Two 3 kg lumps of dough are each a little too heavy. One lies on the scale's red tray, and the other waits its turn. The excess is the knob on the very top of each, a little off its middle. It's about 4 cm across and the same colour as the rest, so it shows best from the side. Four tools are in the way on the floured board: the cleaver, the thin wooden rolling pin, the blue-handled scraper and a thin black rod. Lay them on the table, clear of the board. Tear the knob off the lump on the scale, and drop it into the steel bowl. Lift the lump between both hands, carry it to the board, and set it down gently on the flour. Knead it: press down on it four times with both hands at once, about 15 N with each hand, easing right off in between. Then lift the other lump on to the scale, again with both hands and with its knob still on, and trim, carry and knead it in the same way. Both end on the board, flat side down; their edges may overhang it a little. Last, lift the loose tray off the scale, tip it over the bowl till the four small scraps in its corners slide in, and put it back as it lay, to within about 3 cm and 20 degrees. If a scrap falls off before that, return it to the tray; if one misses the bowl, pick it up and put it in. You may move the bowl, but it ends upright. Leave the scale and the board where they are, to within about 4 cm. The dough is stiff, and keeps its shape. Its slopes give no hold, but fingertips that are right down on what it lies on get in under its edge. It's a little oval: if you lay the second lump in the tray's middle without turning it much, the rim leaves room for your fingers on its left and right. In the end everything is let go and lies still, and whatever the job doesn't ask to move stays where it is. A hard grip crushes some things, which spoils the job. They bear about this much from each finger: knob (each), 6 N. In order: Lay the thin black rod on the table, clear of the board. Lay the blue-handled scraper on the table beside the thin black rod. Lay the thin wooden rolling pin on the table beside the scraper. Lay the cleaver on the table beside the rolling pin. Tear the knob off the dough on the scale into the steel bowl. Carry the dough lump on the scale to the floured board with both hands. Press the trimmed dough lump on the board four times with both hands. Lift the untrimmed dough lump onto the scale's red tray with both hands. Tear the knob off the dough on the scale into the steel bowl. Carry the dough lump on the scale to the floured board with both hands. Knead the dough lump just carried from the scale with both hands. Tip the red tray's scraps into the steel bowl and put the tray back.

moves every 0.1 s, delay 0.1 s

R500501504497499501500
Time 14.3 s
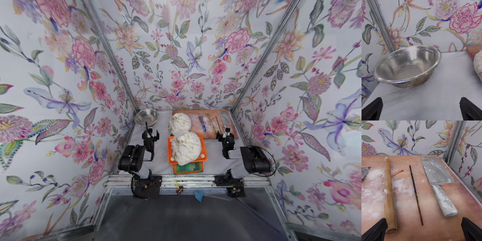C550 R601697381519526595598493482093 L434689379483509598597520515094

R500501507493499501495
R500501514487498502487
R500497521484497503489
R501499523479497504485
R500508521474496504489
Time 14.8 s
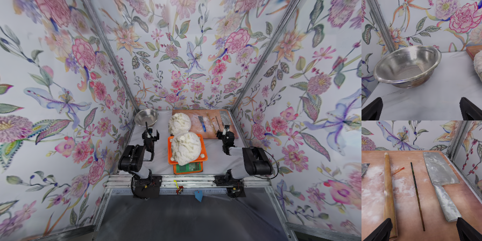C550 R601696387517536592598492484079 L434689379483509598597520515094

R499514518469495505483
R499520517466495505488
R499526515462494506482
R498527513461494506488
R498525510461494506491
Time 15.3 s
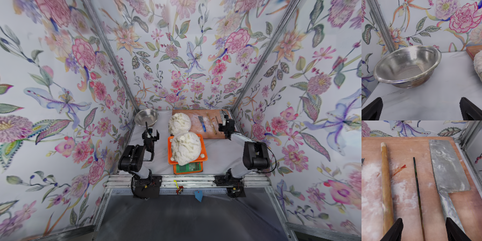C550 R601695400511563577599493491051 L434689379483509598597520515094

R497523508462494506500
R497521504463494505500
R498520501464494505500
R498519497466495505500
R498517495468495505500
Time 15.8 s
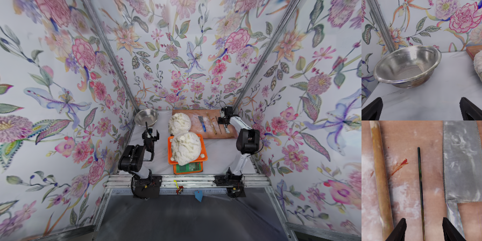C550 R602698413504587550600496498045 L434689379483509598597520515094

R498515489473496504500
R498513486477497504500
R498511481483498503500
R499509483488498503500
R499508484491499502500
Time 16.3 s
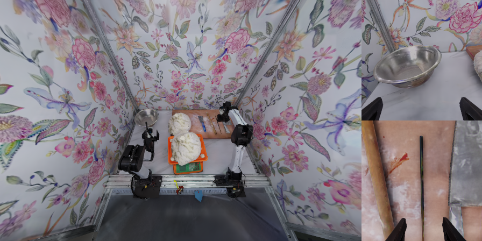C550 R601701415500596529600499502045 L434689379483509598597520515094

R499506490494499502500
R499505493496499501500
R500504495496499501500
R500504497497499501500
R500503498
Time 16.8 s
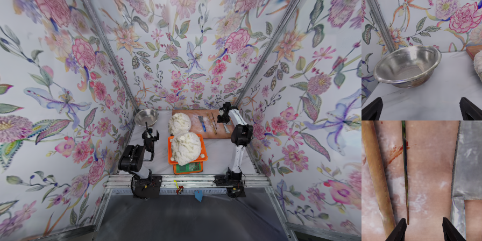C550 R601702412499597524600500503045 L434689379483509598597520515094

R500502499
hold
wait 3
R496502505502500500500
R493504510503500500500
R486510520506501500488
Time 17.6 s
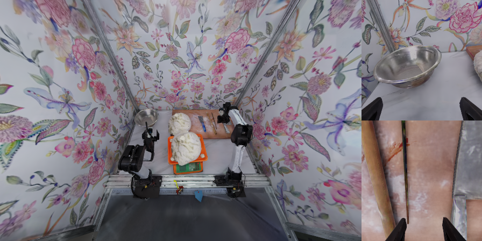C550 R601703412498597523600501503045 L434689379483509598597520515094

R482516528509501500488
R478522529512501500485
R479525528513501500491
R486524519510502500495
R493516516509502500500
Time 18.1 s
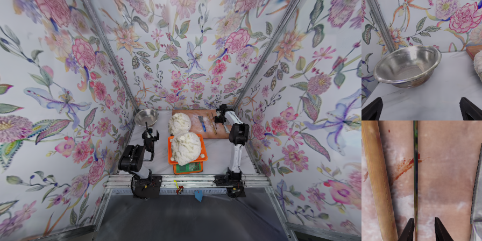C550 R596711418498595530600501504026 L434689379483509598597520515094

R497511513507502500500
R497511508505502500500
R497509505503502500500
R497508503
R497505502
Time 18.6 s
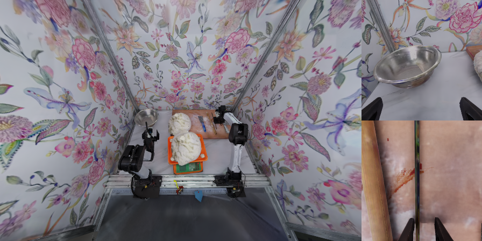C550 R595714421498594535600501504025 L434689379483509598597520515094

R497504501
R497504501
R497505501
R497504500
R497503500
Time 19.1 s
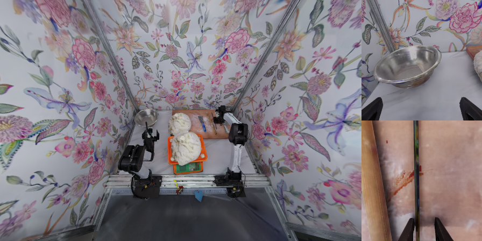C550 R595715422498593536600501502025 L434689379483509598597520515094

R498502500
R498502499
R498502499
R498502499
R496503499500499500475
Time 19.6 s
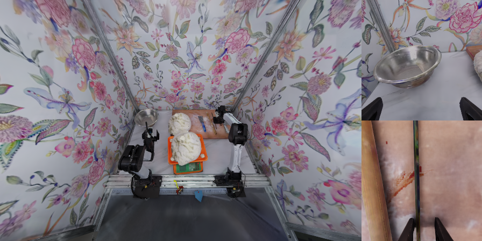C550 R595715422498593536600501502025 L434689379483509598597520515094

R494504499500499500475
R495504497499499500491
R496503496
R496500496
R496498496
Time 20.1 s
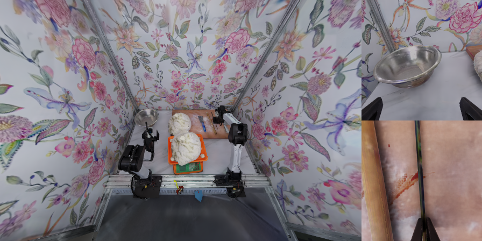C550 R595715422499593538600500502004 L434689379483509598597520515094

R496480496
R496462496
R504450491499504500496
R514442489501510500496
R526447466500520500496
R535445449502529499496
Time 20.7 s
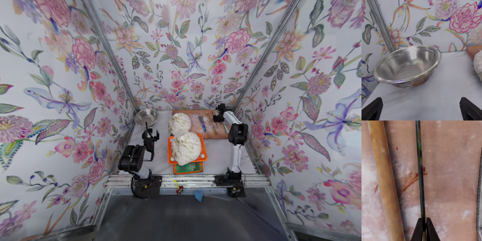C550 R594708420499594535600501498004 L434689379483509598597520515094

R537447431504534498496
R536454425505537498496
R529466424506537497496
R524476426507536497496
R519483426507536497496
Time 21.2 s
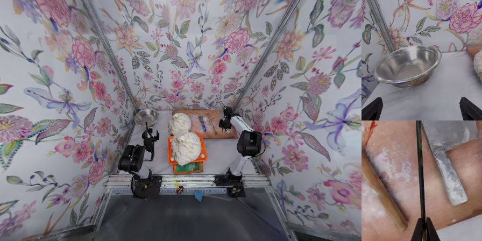C550 R603698391513595529592499462004 L434689379483509598597520515094

R517486426507536497496
R514489427507537497496
R510494425506537497496
R506503424505539497496
R505510422503541497496
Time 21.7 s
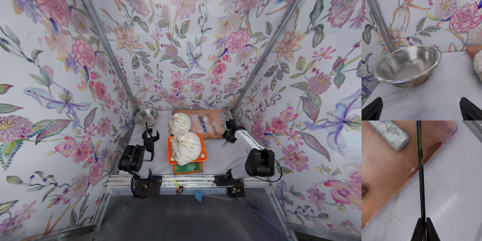C550 R606700359525594523569500427004 L434689379483509598597520515094

R504519428502543497496
R504525435502544497496
R505526451502540497496
R506524465502536496496
R507519482503527496496
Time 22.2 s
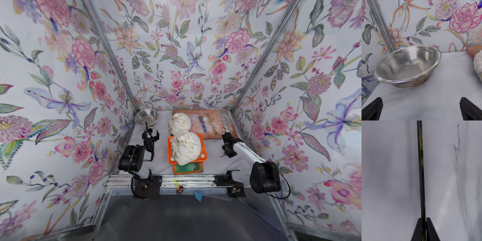C550 R604712333533594507528498404004 L434689379483509598597520515094

R506519492504518496496
R506515498504510496496
R506511501503506496496
R506503504503503496496
R505500501501502497496
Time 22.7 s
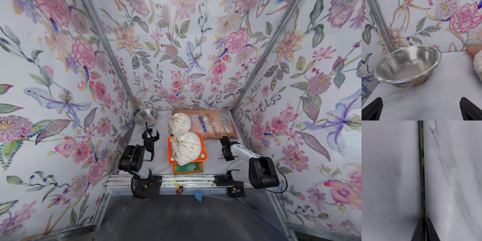C550 R605720329536593503510499400004 L434689379483509598597520515094

R504497498
R503497497
R503497497
R503497497
R503497497
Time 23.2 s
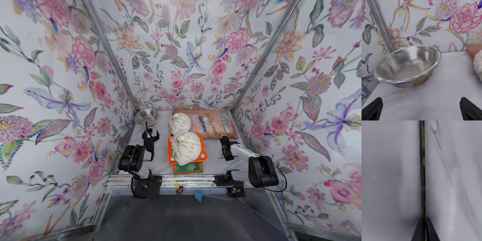C550 R605721330536593503508500400004 L434689379483509598597520515094

R503497497
R503497497
R503498497
R503498497
R502498498
R502498499
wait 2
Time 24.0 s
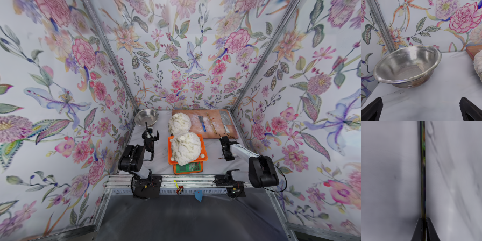C550 R606720329538593502508499400004 L434689379483509598597520515094

R500499502
R499499502
R499500502
hold
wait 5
R499499501501500501514
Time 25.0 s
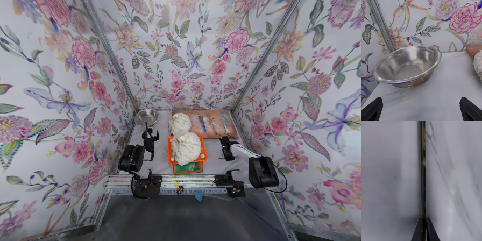C550 R606720329538592502508499400004 L434689379483509598597520515094

R500498502501500501514
R500497502501500501511
R499496501
R499485501
R499474501
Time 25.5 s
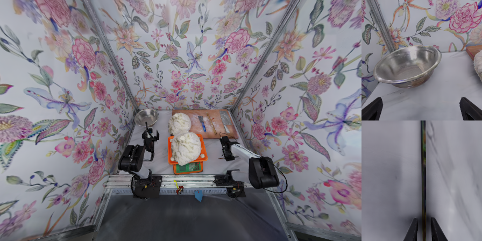C550 R606720329538592503508500400017 L434689379483509598597520515094

R498466502500498501500
R497466500498495501500
R491472507495486501513
R485477516493477501513
R475481532493468502518
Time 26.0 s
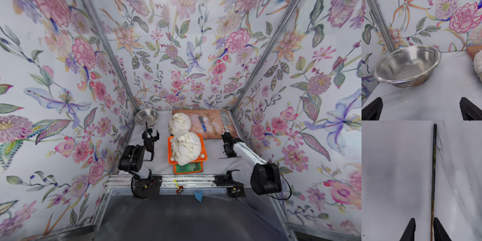C550 R605707334537592509515504401026 L434689379483509598597520515094

R469485544493464503511
R463488554493461503516
R460490561494459503511
R457492566495458504516
R456494569496458504510
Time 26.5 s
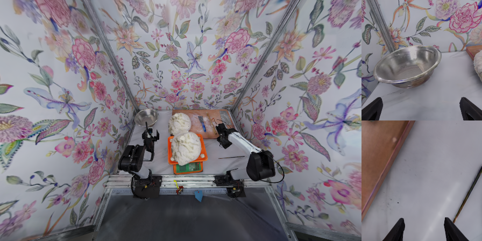C550 R593701353530594517556497417052 L434689379483509598597520515094

R455497570496458504509
R454500570496457504500
R454504568496457504500
R454507567496457504500
R456509563496457504500
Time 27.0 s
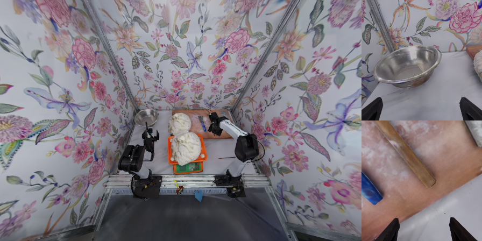C550 R578699382517596524588496453063 L434689379483509598597520515094

R457511558496457504500
R463511545495461504500
R468511535494465503500
R475509521494473503500
R481508512495479503500
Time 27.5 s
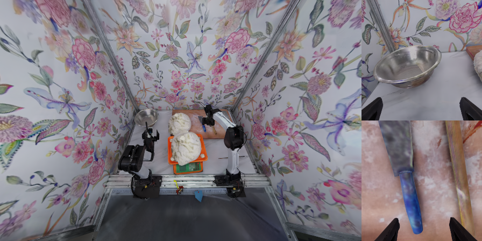C550 R565701405503596527600498496063 L434689379483509598597520515094

R487509502495486502500
R491509499496491502500
R492509499497495503500
R492509500497497503500
R493508500498498503500
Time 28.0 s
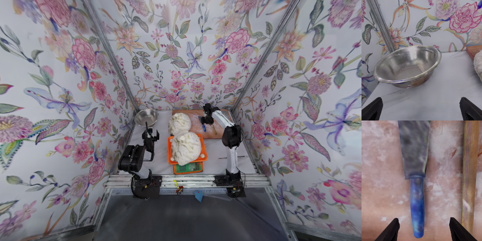C550 R563701407500597525600498509063 L434689379483509598597520515094

R493508501498498503500
R494507501498498502500
R495505501
R497502501
hold
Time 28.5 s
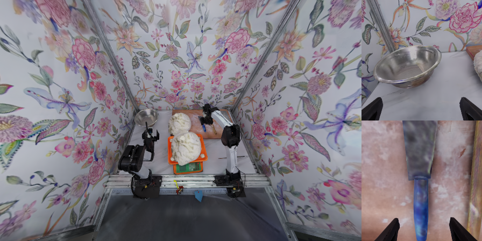C550 R561703407498597523599500511063 L434689379483509598597520515094

R499498500
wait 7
R500504504501501500495
R499508508501501500495
R498519512501501500486
R497530515500501500489
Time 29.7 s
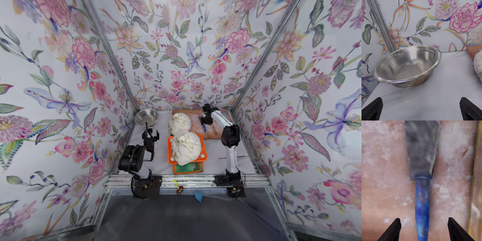C550 R561704408497597523599500511056 L434689379483509598597520515094

R498532511500501500494
R499526508
R499517506
R500515504
R500514502
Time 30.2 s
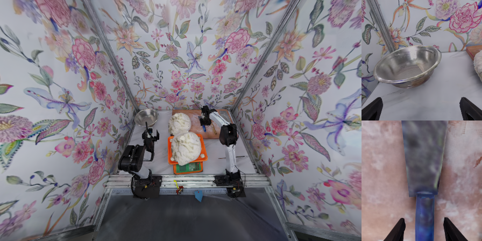C550 R560712411497597523599500511048 L434689379483509598597520515094

R501512500
R501511500
R501510499
R501510499
R501510498
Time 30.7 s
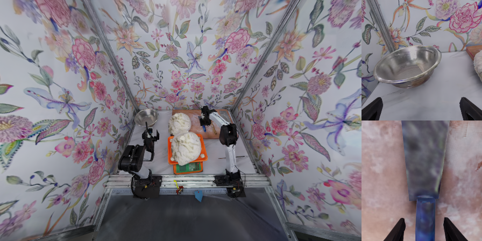C550 R560712411497597524599501511048 L434689379483509598597520515094

R501508498
R501506499
R501503500
R501502500
hold
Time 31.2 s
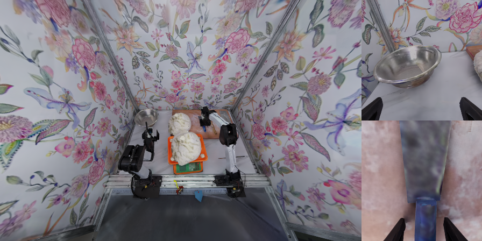C550 R560714411497597523599501511048 L434689379483509598597520515094

hold
hold
R501501500500501500460
R501502500500501500460
R501501500500501500472
R501500499500500500477
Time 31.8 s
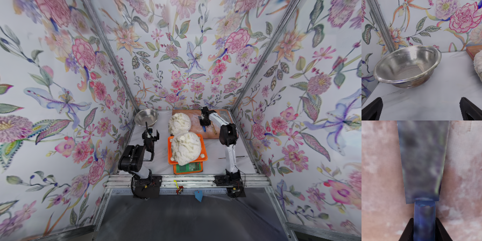C550 R560715411497597523599500510024 L434689379483509598597520515094

R501497499500500500477
R501495499500500500476
R500483499
R500471499
R502461494500507500490
R502456489502514501490
R512459467502524500490
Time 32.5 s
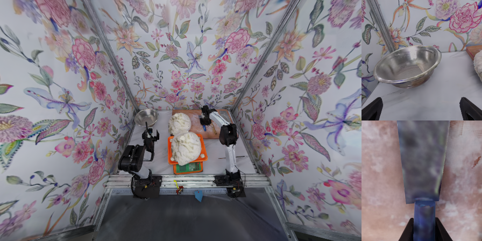C550 R560711411498597522600501507024 L434689379483509598597520515094

R521455450503531500490
R531452437506535500490
R536453440510537500490
R540464441511536499490
R543475443510535499490
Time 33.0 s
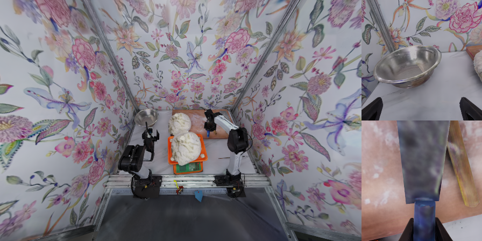C550 R569703386507598517596498472024 L434689379483509598597520515094

R545483443509534499490
R548486443509534499490
R549488442509533499490
R548491441508532499490
R548495441507533498490
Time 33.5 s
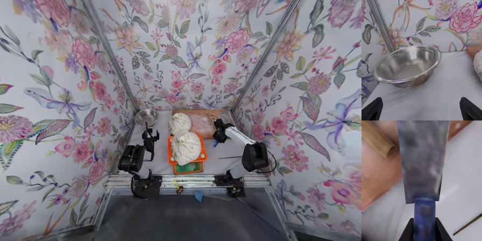C550 R586702358514598515577499436024 L434689379483509598597520515094

R547499440505533498490
R547505438504535498490
R546510436502536498490
R541516441501537497490
R536519446500537497490
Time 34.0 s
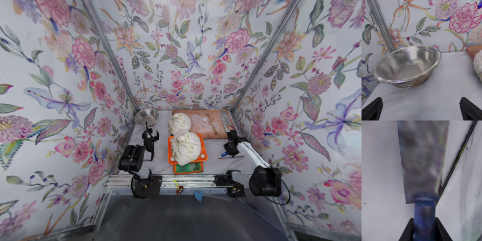C550 R604707333519598510540502409024 L434689379483509598597520515094

R527519461499532497490
R521517473500528496490
R513515488502518496490
R510515496503512496490
R509513500502507496490
